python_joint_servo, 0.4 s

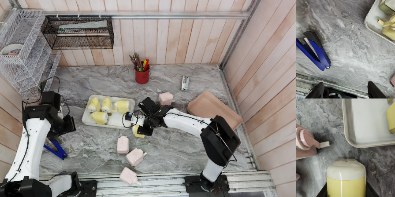R joints 44 100 65 -31 -14 -28, 260 1 71, 12 46 -88, 96 -27 -1, 46. L joints 5 68 65 -76 -2 -15, 217 330 168, 17 6 -98, 34 -94 0, 66. Camera -125 -12 932, 55 -3 -83, -4 -100 1
right.servo_j([0.765, 1.739, 1.140, -0.545, -0.237, -0.485])
right.gripper.move(0.046)
left.servo_j([0.082, 1.186, 1.133, -1.328, -0.038, -0.256])
left.gripper.move(0.066)

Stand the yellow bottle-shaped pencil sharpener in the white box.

right.servo_j([0.722, 1.807, 1.612, -0.931, -0.259, -0.525])
right.gripper.move(0.002)
left.gripper.move(0.067)
